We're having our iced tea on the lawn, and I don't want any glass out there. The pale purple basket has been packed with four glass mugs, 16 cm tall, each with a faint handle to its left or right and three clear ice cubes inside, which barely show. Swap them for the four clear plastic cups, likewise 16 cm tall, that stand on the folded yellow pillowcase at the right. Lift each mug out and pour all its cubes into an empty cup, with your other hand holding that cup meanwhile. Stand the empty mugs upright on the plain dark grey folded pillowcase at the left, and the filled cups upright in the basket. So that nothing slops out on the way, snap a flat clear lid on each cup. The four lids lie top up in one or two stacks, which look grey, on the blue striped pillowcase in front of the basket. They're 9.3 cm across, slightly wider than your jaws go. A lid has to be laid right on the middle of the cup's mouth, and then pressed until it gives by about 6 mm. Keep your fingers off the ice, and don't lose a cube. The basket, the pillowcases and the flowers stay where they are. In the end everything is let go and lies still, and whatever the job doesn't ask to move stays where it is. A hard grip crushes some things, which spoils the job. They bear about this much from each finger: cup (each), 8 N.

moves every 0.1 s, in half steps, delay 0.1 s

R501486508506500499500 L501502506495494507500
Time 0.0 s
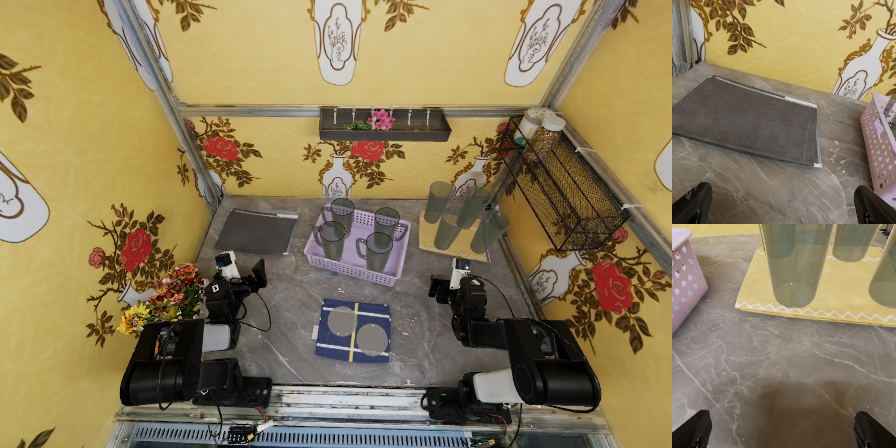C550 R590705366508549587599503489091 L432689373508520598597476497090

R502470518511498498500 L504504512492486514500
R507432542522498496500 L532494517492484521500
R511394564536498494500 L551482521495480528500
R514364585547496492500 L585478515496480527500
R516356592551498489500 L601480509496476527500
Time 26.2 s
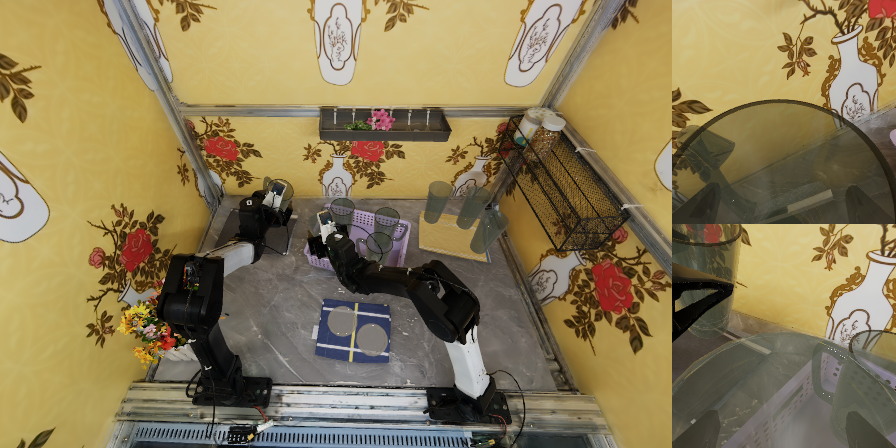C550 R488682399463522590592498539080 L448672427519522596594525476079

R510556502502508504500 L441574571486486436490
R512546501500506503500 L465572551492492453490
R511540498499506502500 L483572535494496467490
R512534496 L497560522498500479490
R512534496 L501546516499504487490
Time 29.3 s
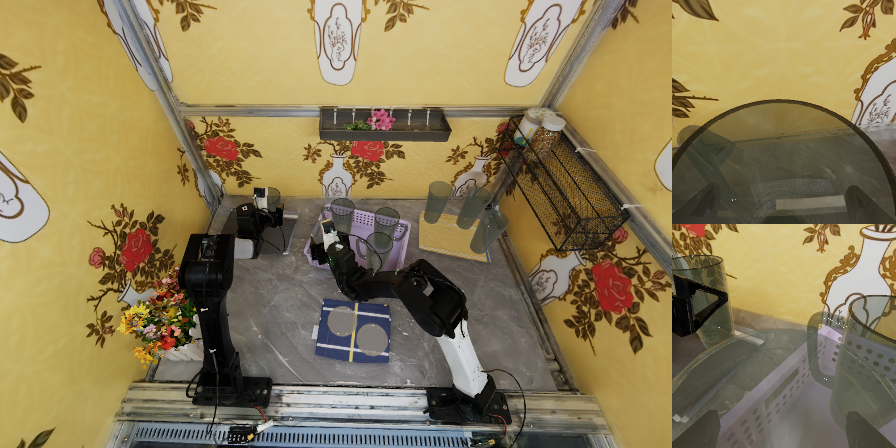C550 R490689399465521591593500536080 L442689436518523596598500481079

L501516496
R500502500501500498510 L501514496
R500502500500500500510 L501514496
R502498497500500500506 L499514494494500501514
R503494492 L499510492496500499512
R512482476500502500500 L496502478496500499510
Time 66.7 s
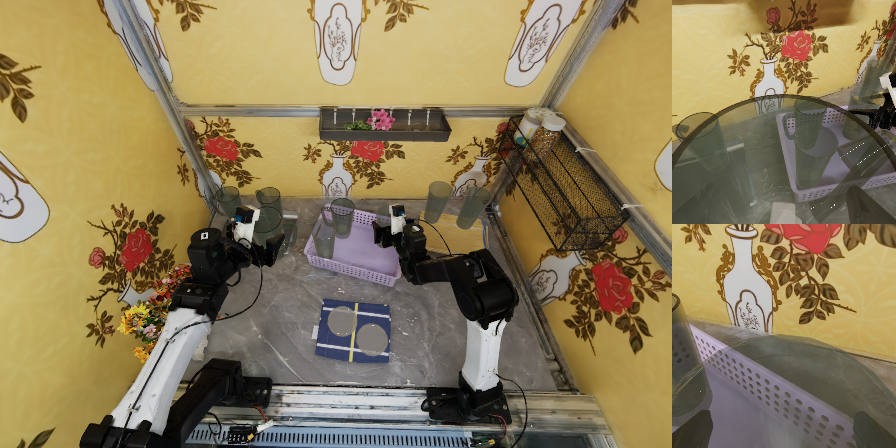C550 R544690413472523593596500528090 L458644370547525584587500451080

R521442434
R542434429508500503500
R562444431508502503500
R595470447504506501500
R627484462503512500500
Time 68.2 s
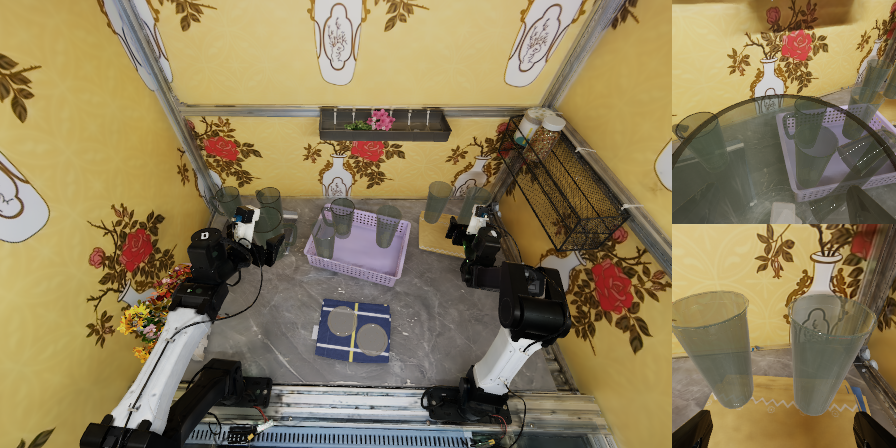C550 R614682409520519596598500480090 L458644370547525584587500451080

R551514531494512501500
R531512522496508502500
R519510511496504502500
R515506506
R515504503
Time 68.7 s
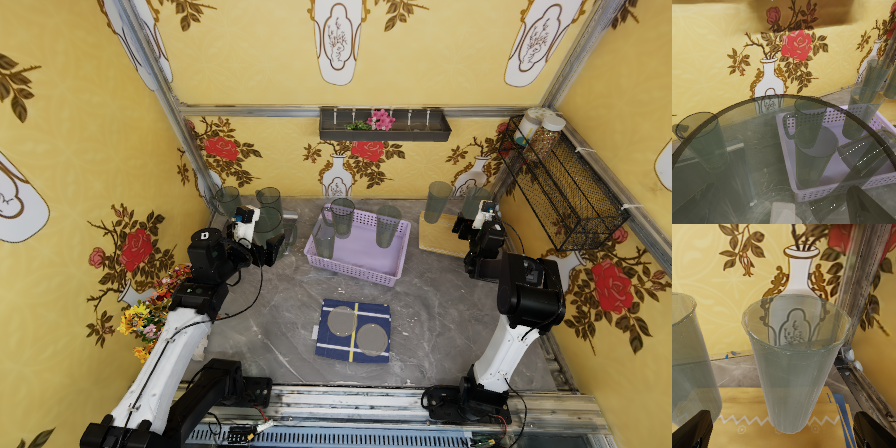C550 R618684414524520595597500476090 L458644370547525584587500451080

R515500503
R515500503
R515500503
R512502501
R506506499
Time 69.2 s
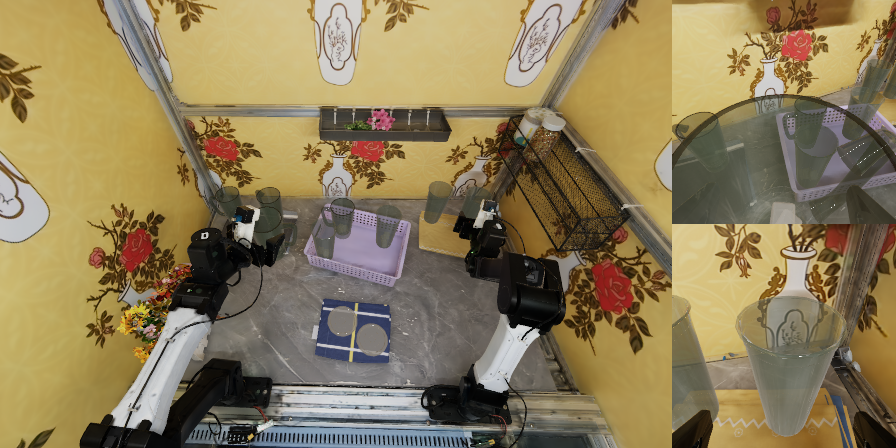C550 R620684414525520595597500475090 L458644370547525584587500451080

R501508498
R500504500
hold
hold
hold
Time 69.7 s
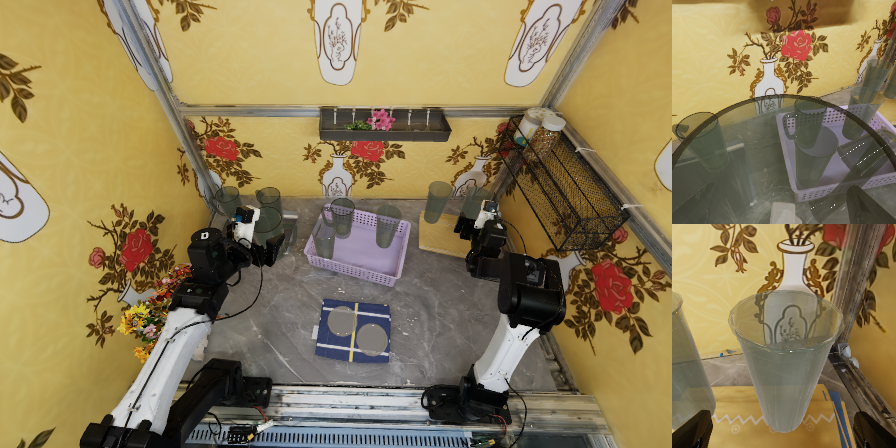C550 R620685414525521594597500474090 L458644370547525584587500451080

hold
R501500506
R502502511
R506506523
R510510531
R514512544
R517514549
R517512553
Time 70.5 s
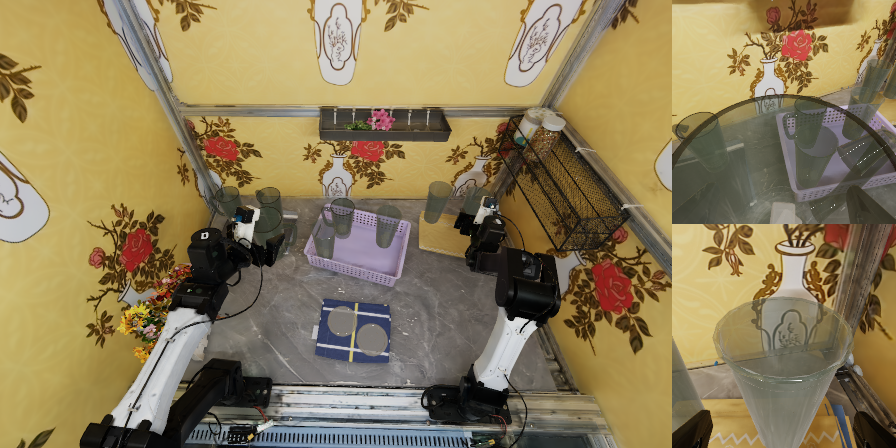C550 R623686421525520595597500474090 L458644370547525584587500451080

R515508555
R512508550
R511508544
R505512531
R503512519
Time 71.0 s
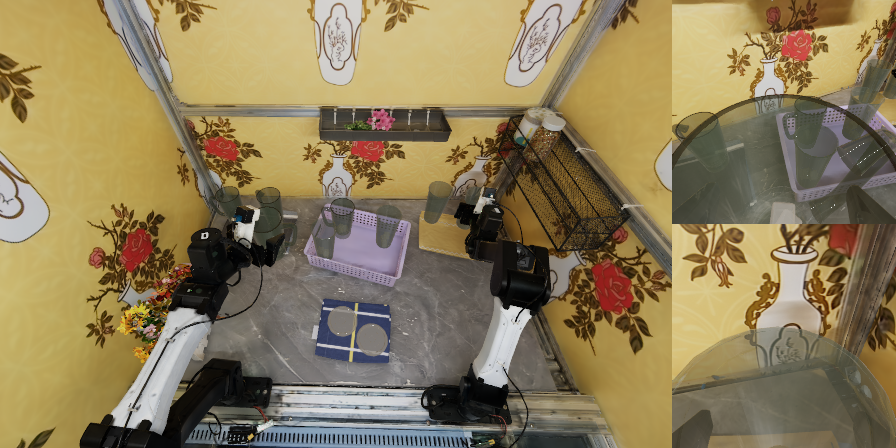C550 R626686432526519595597500474090 L458644370547525584587500451080

R500512510
R499510504
R499508502
R497506500
R497506500
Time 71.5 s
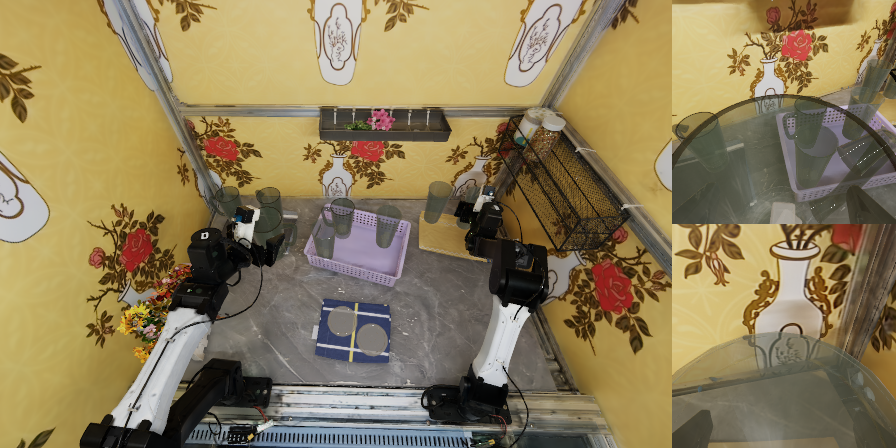C550 R627687433525521594597500474090 L458644370547525584587500451080

R497504500
R497504500
hold
R497502500500500500490
R497500500500500500490
R497500500500500500494
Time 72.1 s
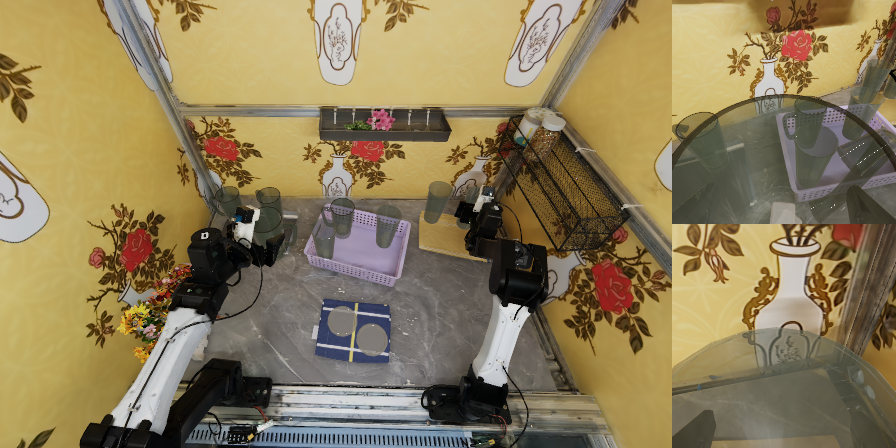C550 R627687433525521594597500474081 L458644370547525584587500451080

hold
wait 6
R501496498 L513480509512506504490
R501492498497500500500 L526458516524512507490
R501478498 L557438527543524515490
R498462499497500500500 L584420534558536521490
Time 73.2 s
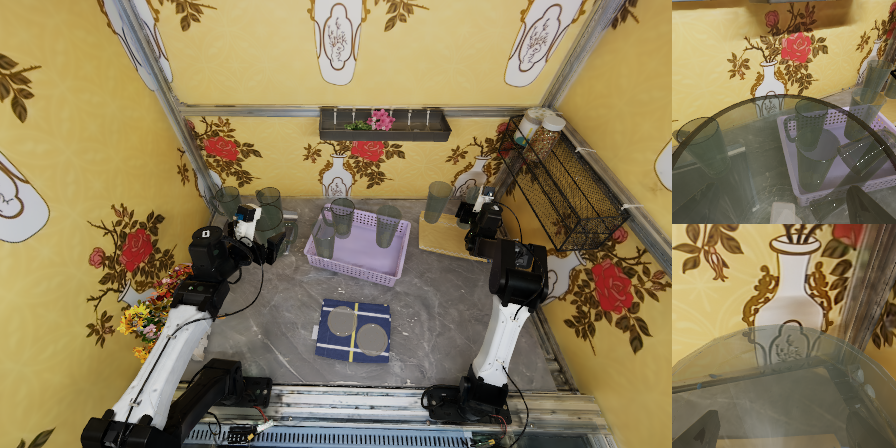C550 R626689433525523594597500474080 L461642372549522584585506448080

R498430499 L613412540568550528490
R498402499 L627412545575558535490
R485372490507494497500 L634412545577562539490
R472356481511490498500 L636416539579564541490
R443366456511480498500 L635422533579566541490
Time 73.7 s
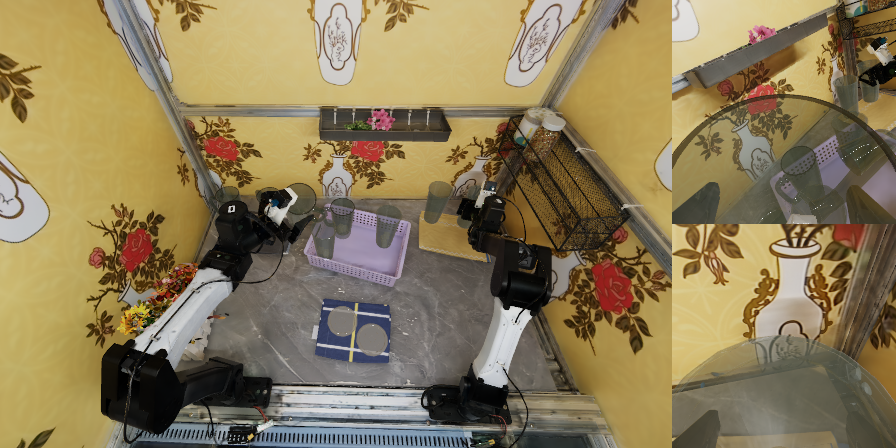C550 R625677432524525594597501475080 L487629386576506565555548432080

R419386434509472497500 L633430529576568541490
R387420407504464498500 L634442528573568541490
R365442393502458497500 L634458528570568544490
R353452393502456497500 L628476519565562543490
R355450394502458497500 L621494511562558543490
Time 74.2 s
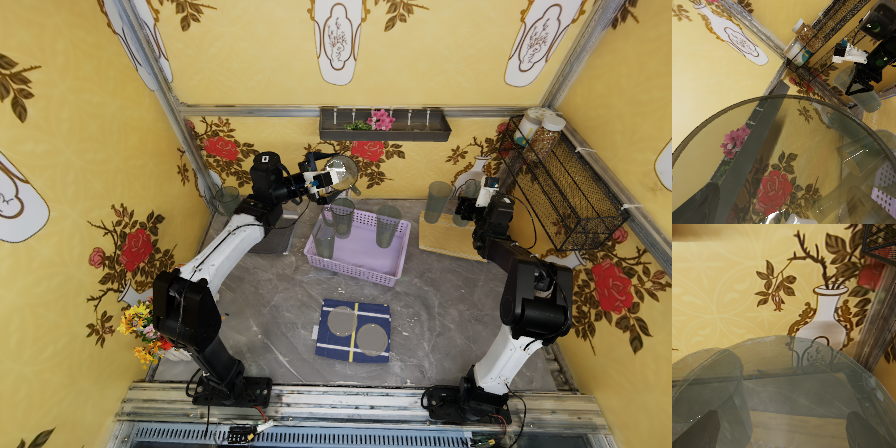C550 R608666416506524597600503493080 L511614397593500536519584449080

R353448403503464495500 L596510499555544536490
R350450408503468495500 L575516491548534529490
R348454414501472496500 L543540484526520523490
R351460416501476496500 L523552484509512518490
R359464416498478496500 L509552487498506513490
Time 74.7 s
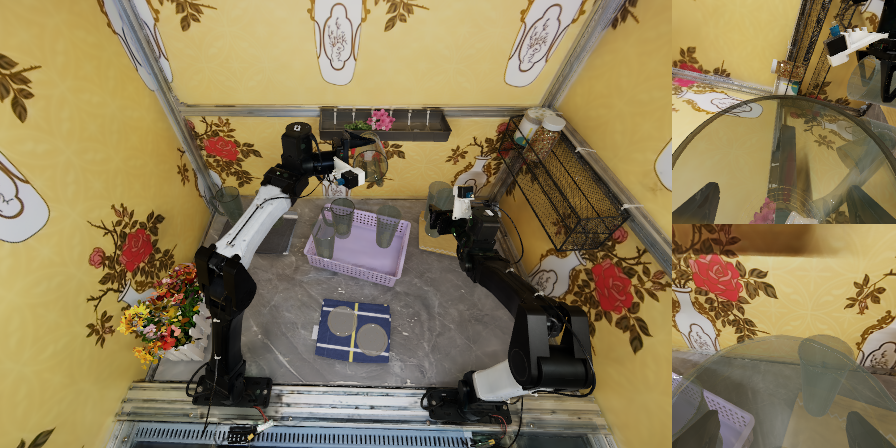C550 R575655399482522596598502518080 L526611398598505519499598478080

R363470417498482496500 L505544489493504510490
R367472417498482496500 L504540491490504508490
R370476417500482497500 L505532489490504508490
R373478416498480499500 L505528489490504508490
R376478416498478499500 L504528488490504508490
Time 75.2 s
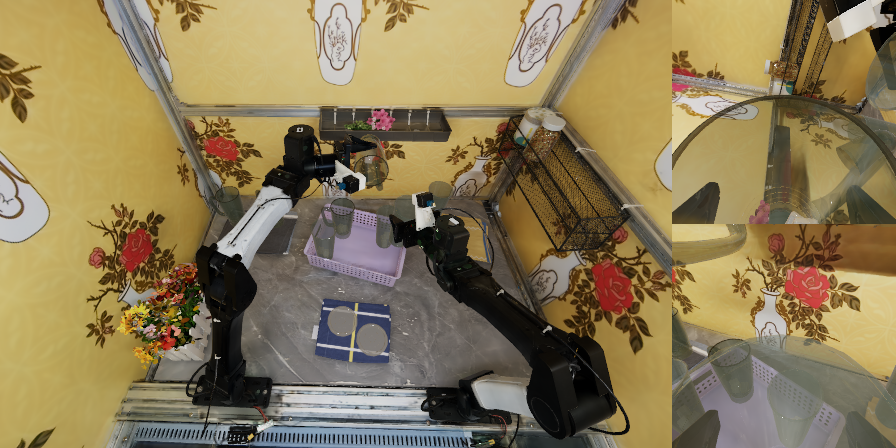C550 R542648384463521590592500538080 L526614398598507519497598479080

R387476424500480500500 L502526490491504506490
R399466432502482501500 L503520492492504504490
R429456451505488503500 L500510493
R451454466507492505500 L499498494
R483468483507500505500 L501494496
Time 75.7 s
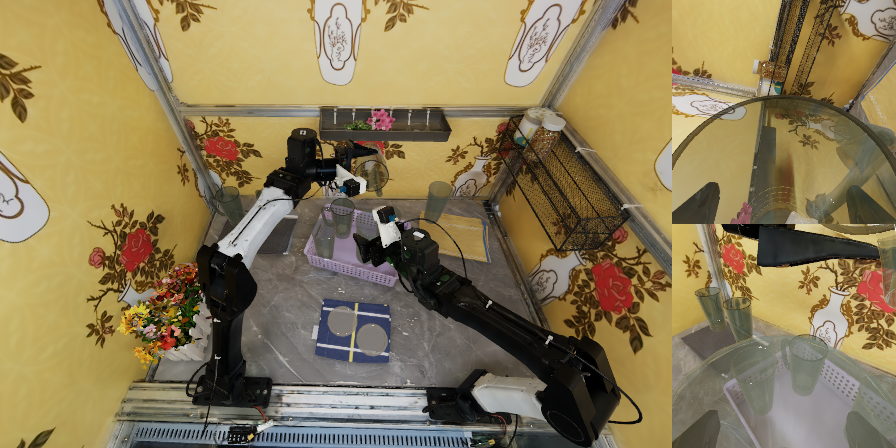C550 R519646371448523582585500553080 L527618397598511517494596474080

R497478491 L501492496
R505482496503504502500 L500492497
R507482497 L500492497
R505482496 L498494499
R505480496 L498494499
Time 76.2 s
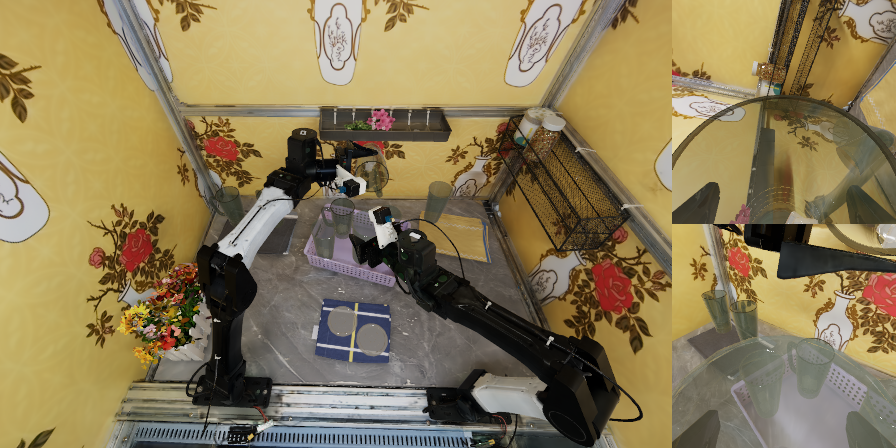C550 R519646370448523582585500553080 L527618397598511516494596474080

R504480498 L498494499
R502480497 L498494499
R502482497 L498494499
R501488496 L498494499
R502494497 L500494500
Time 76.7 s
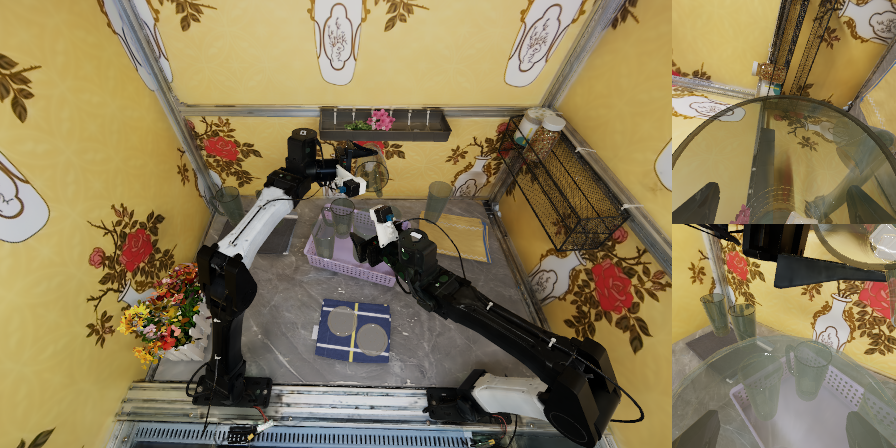C550 R519643370449521583585500552080 L527618397598511516494596474080

L500494500
L500494500
L500494500
L500494500
L498492496506498499490
L499490492509500497490
L497488481515500496490
L495486469519500497490
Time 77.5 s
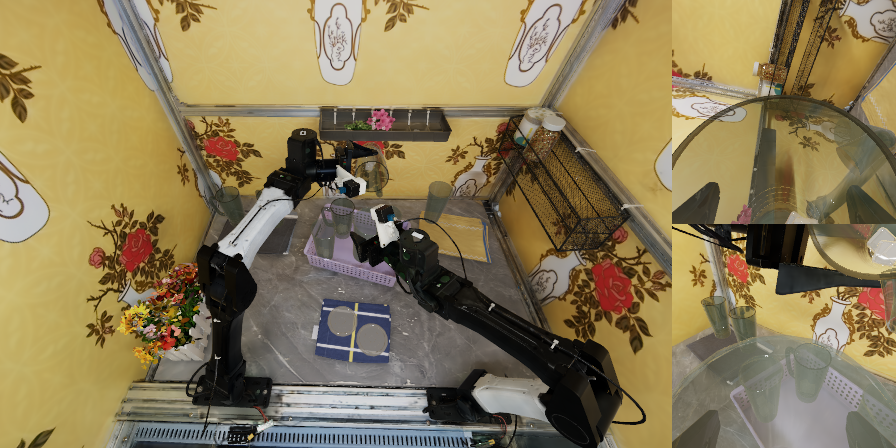C550 R519643370449521583585500552080 L527618397598510516494597476080

L493480458525500496490
L492472453532500493490
L493470458536498494490
L492472465538498495490
L495478479537496496490
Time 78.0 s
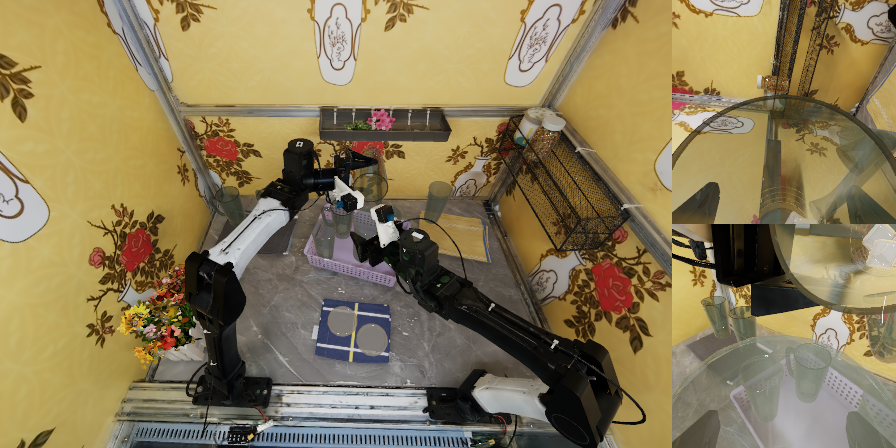C550 R519643370449521583585500552080 L526617388599506514496599489080

L495486489534494497490
L496490495528494498490
L497492498527494497490
L497490498526494498490
L495488497527492497490
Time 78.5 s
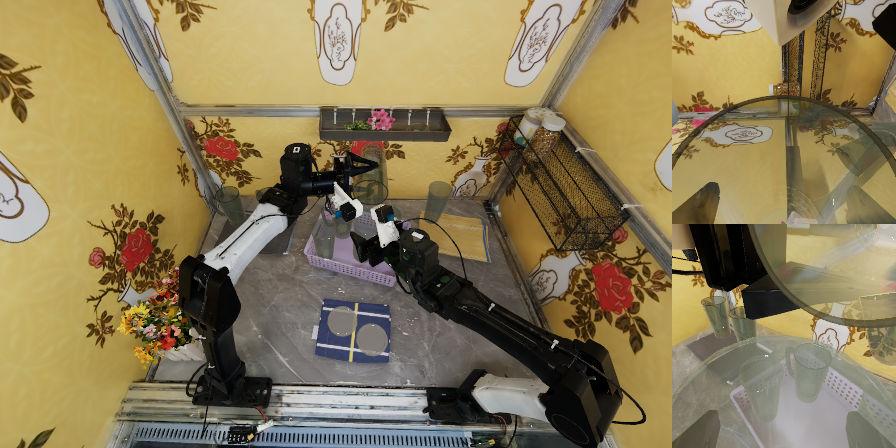C550 R519643370449521583585500552080 L526616385599502514497600505080

L496486495527492497490
L495486494527492497490
L495486497524494497490
L494488498524492497490
L496490499518492498490
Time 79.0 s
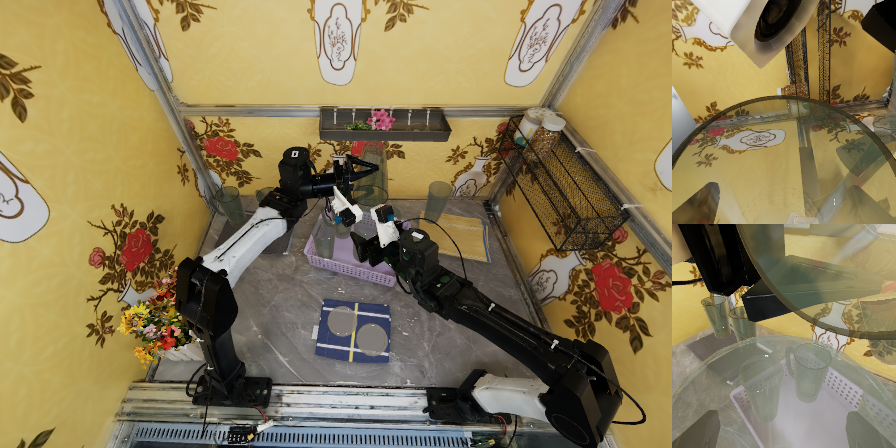C550 R519643370449521583585500552080 L526615384599499513499598518080

L496494499516492499490
L496494502511492498490
L495496504508492499490
L497496505506492499490
L495496507503492500490
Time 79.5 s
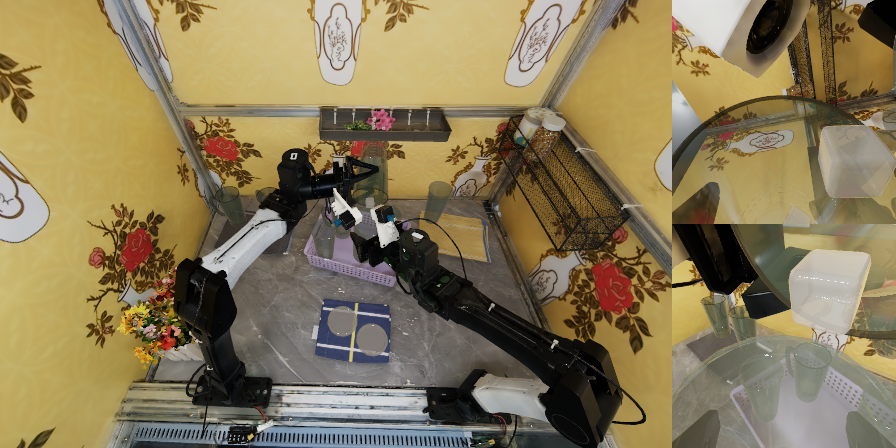C550 R519643370449521583585500552080 L526615383599497513499597524080

L497496505503492500490
L497498505
hold
L500502503
L502504501
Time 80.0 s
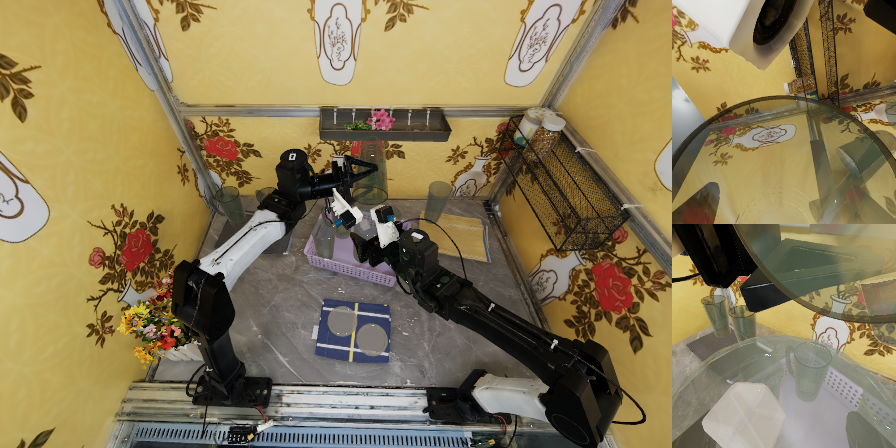C550 R519643370449521583585500552080 L525613383599497517499597526080

L502504501
L502504501
L502504501
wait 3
R501502506503510502500 L498492513494500498490
R504508512507522505500 L494482525489500495490
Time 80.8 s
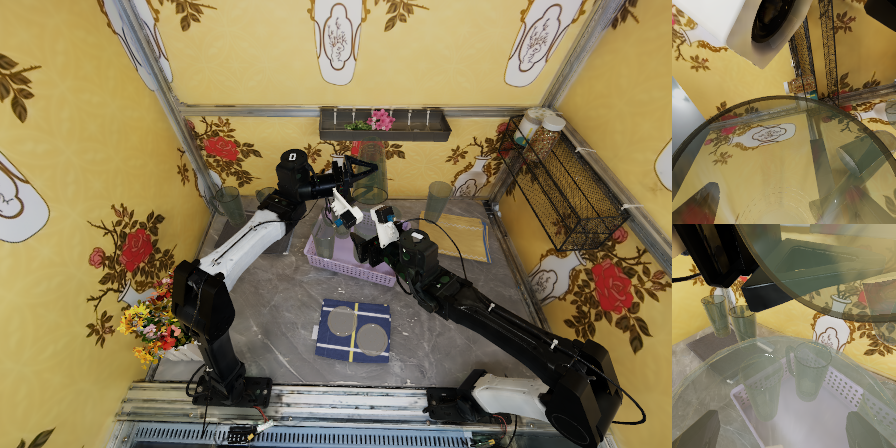C550 R519643370449521583585500552080 L525614383598497517499597526080

R502524536510532507500 L478478546479492485490
R502540560510538507500 L463482564468484475490
R502562602508540506500 L427520576451472461490
R503568624508538506500 L401554587439462450490
R502568630510532507500 L376584577428454442490
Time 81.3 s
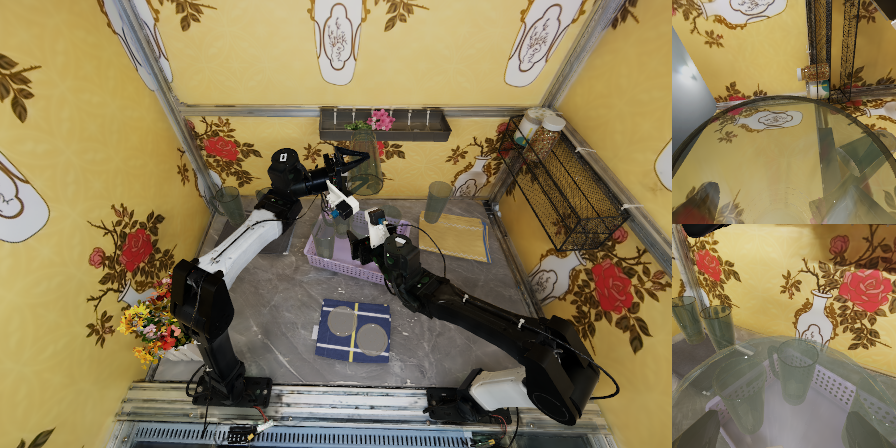C550 R517657380464521591593498537080 L518615390595487528511599508080

R503554632514530512500 L363570560431450435490
R500548605517522514500 L351538542441448427490
R497558578517516514500 L344512535449446426490
R500566546515510510500 L338504536453446424490
R502568528511508508500 L336516539449444426490
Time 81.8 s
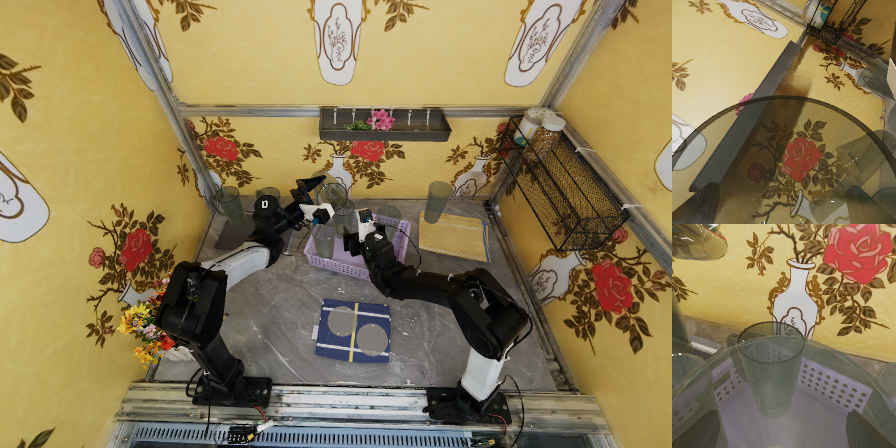C550 R516679398474520595596499526080 L489639401571483568549581468080

R506554516508506506500 L339536539447444426490
R508548510505506503500 L346556539443444428490
R509534509503506502500 L356574536441444427490
R510526507502506501500 L362588533440444429490
R513522506500506500500 L370600529442446430490
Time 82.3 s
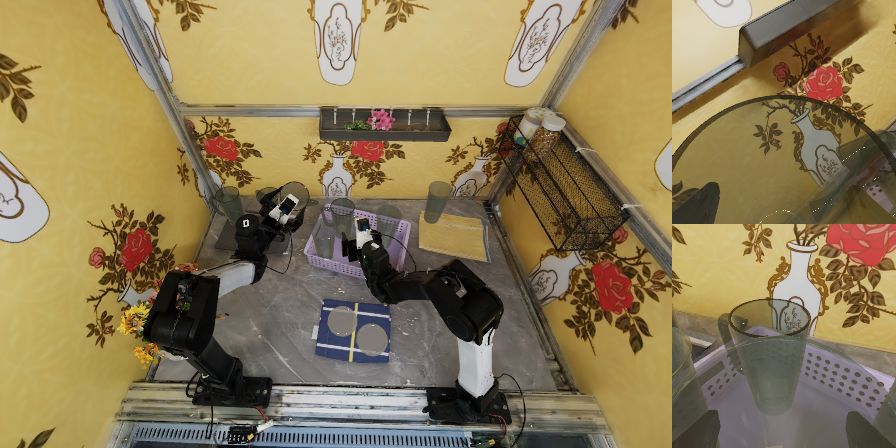C550 R516685399474518595597499526080 L465653406541493591583545467080

R511520505500506500500 L377612526440446432490
R511522505500506500500 L395618522447452439490
R511522505498506499500 L412626521455458446490
R511524505498506499500 L436630519464470460490
R511524505498506499500 L454630514472480471490
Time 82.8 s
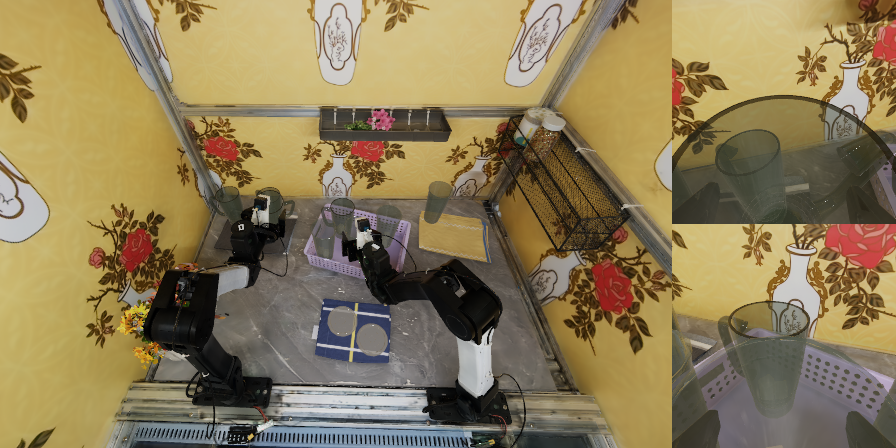C550 R516684399475516595597500526080 L448671410515512598598508484080

R509522504 L469606505481488482490
R508512503 L481574503491492489490
R503500502 L486548502496496492490
R500496503 L488540504496496495490
L489530502498496496490
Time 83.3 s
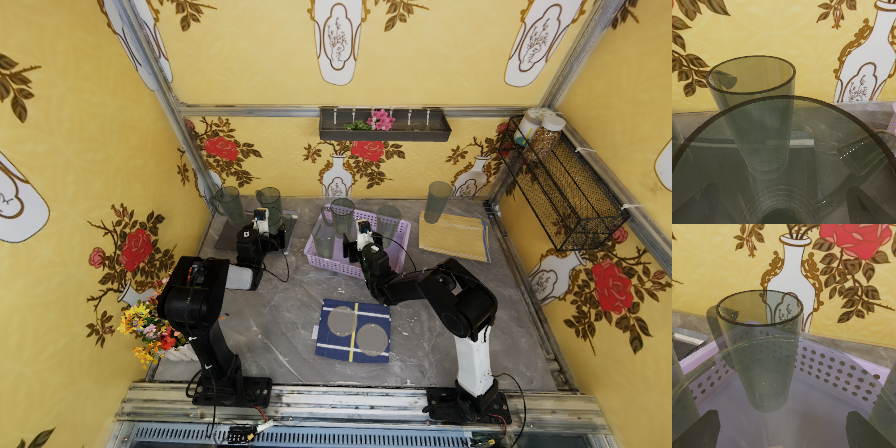C550 R518687400477517596597499523080 L445687410512524596599502487080

L487528501498496496490
L487522501
L488518504
L488518504
L488518504
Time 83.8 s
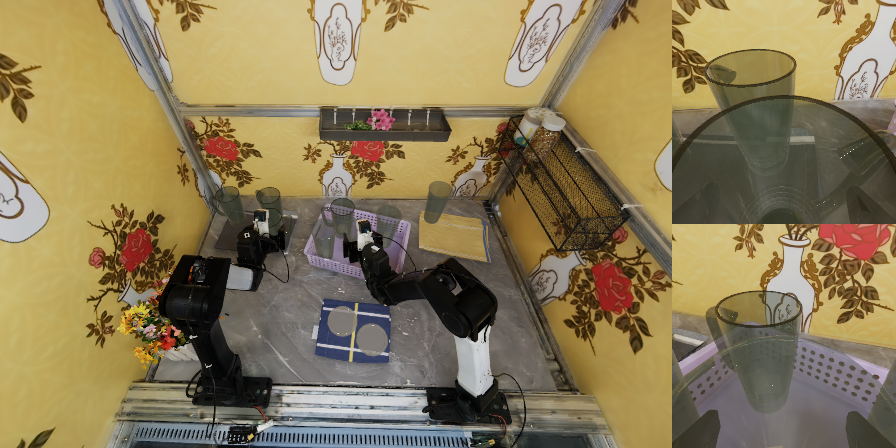C550 R518687400477517596597499523080 L445689410512524596599502487080

L489516502
L493510500
L496510499
L498510499
L500510497
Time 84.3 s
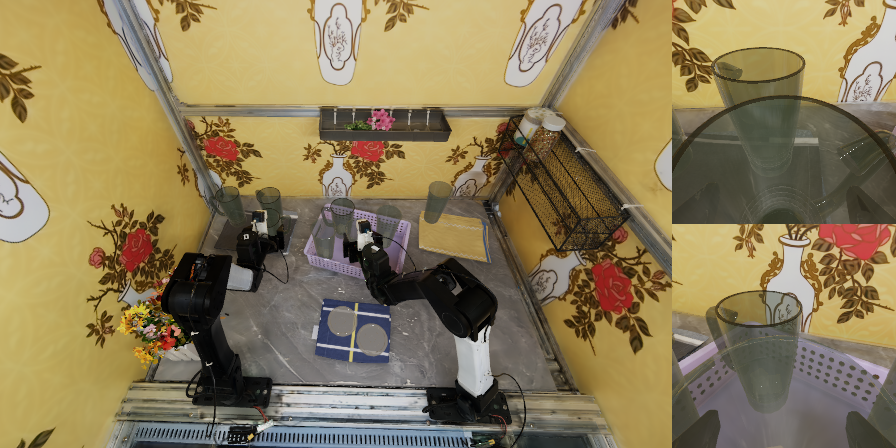C550 R518687400477517596597499523080 L444689410511523597599500489080

L500510497
L500510497
L500510497
L500508497
L500508497
L500510497
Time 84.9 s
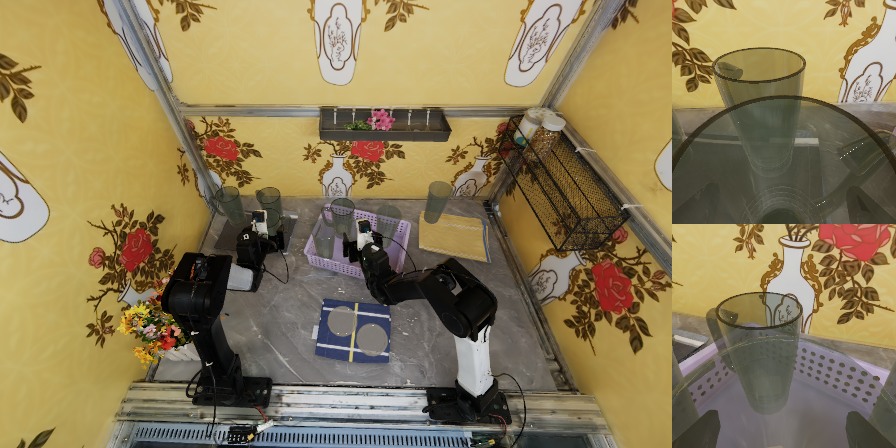C550 R517687400477517596597500523080 L444690410511523597599500489080

L500508497
L501508498
L501508498
L501508498
L501508498
L501508498
L501508498
L501508498
L500506500
L501506498
L501504498
L500504500
R500502500498500499510 L501504498
R500500500498500499510 L500504500
R502498494498500499506 L501504498497500500514
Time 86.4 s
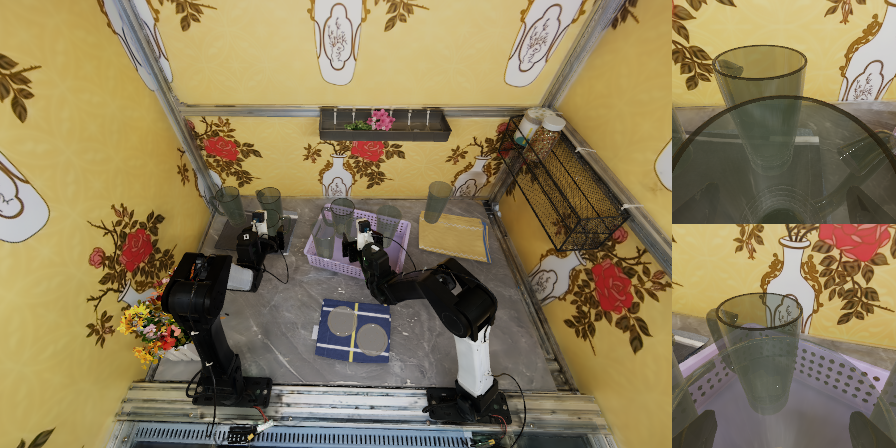C550 R517687400477517596597500523089 L444690410510523597599500489080

R505498489 L500504497497500500511
R511488471 L499498484497500500509
R514478451 L499494473
R528468425500502500500 L498486447493502500500
R537454411 L498474430493504500500
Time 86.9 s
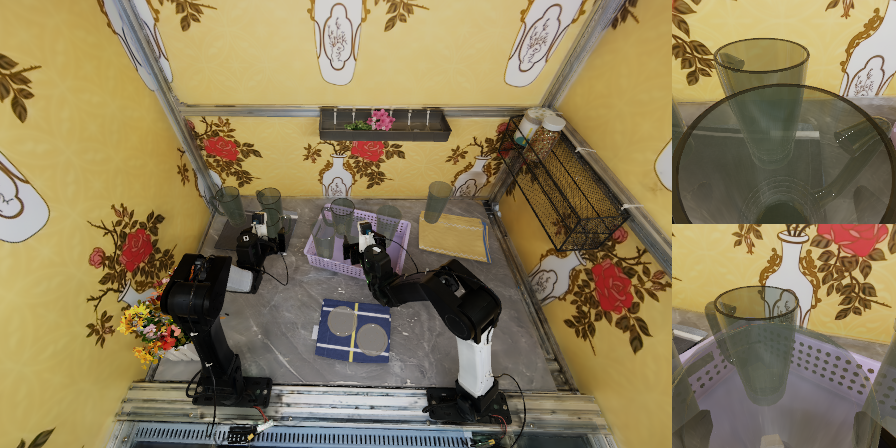C550 R520687396478519596597499523090 L443691407510526596599500489090

R559462412503508502500 L503452429493510500500
R578472423500510503500 L509442435490516500500
R612486461500514503500 L523420467490528500465
R631492491499514502500 L537410489487538501465
R650492529499516502500 L571416520489554502481
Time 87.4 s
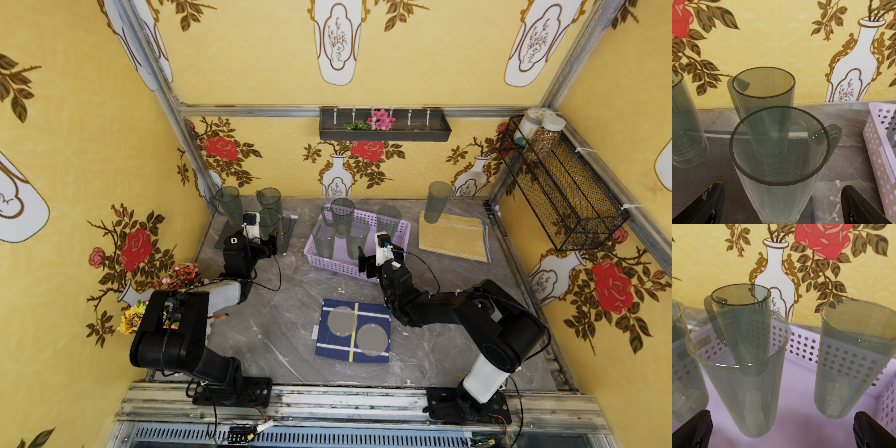C550 R537683384484520597599499517090 L444674398517525595598500482055

R646488543499512502500 L599426533492566501500
R639484553500508500500 L634472535489582505500
R631486557498506499500 L657516537484592506500
R621484572500504497500 L674546534481602506500
R614492585498504496500 L685546524482606505500
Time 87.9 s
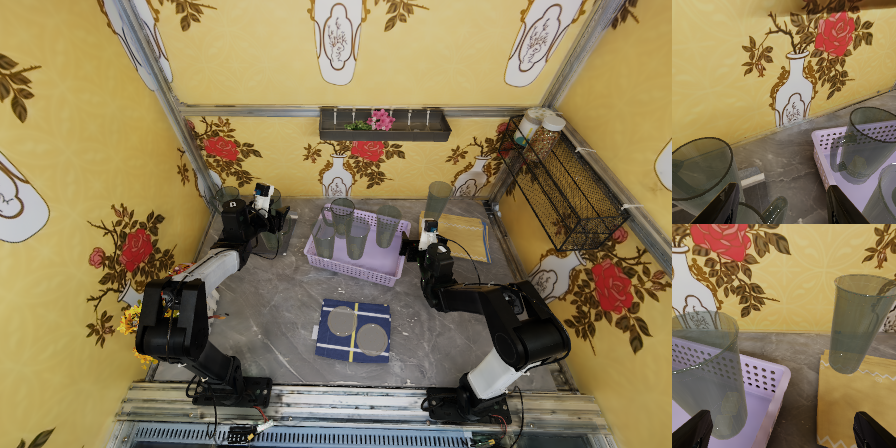C550 R572679398500519598600502499090 L464664411555527579582501443055

R600518591493504495500 L655544513486608502500
R590532592491502496500 L623548503487608501500
R563534581493500495500 L567564495487598498500
R545528568495500497500 L529580486485590497500
R516522543495498497500 L500580483488570499500
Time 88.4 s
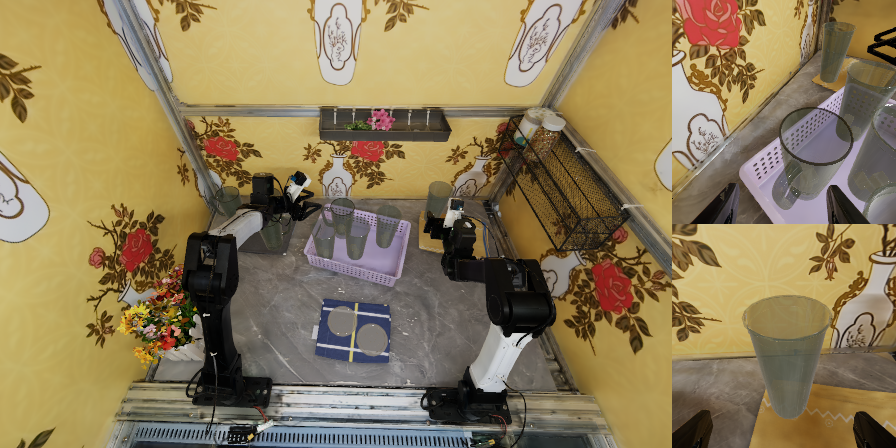C550 R593682417508520598600502492090 L486673421588533535537501407055

R501516527495496497500 L487570484492554497500
R495512511498496496500 L497546476493536495500
R495510504498496496500 L511524474495524494500
R496510499 L513512470493514493500
R498506499 L512512476491510491500
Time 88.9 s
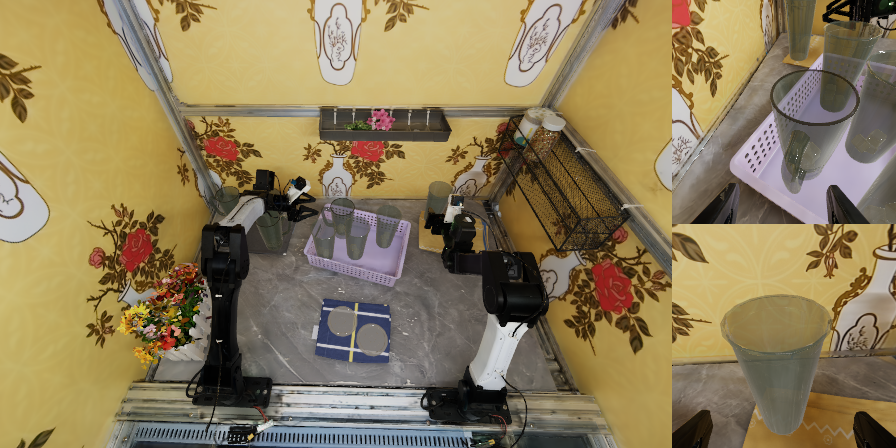C550 R594684421507520598600502492090 L484682424592535519519504402055

R498504499 L508512479490508493500
R498504499 L508512479490508493500
R498504499 L508512479490508493500
R498504499 L508512479489508492500
R498504499 L507512480489508495500
